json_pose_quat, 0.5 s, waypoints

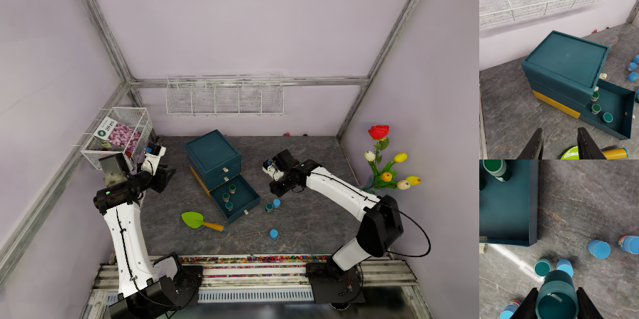R 304 -101 146, 27 22 -94, 61 -79 -1, 32. L 281 306 331, 75 -42 -51, -48 -88 1, 34. Camera -126 70 891, 62 -2 -78, -2 -100 1
{"right": {"position": [0.304, -0.101, 0.146], "rotation": [0.060, -0.933, -0.315, -0.165], "gripper": 0.032}, "left": {"position": [0.281, 0.306, 0.331], "rotation": [0.127, 0.841, -0.214, 0.481], "gripper": 0.034}}

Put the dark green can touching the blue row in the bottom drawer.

{"right": {"position": [0.317, 0.018, 0.114], "rotation": [0.050, -0.944, -0.288, -0.154], "gripper": 0.026}}
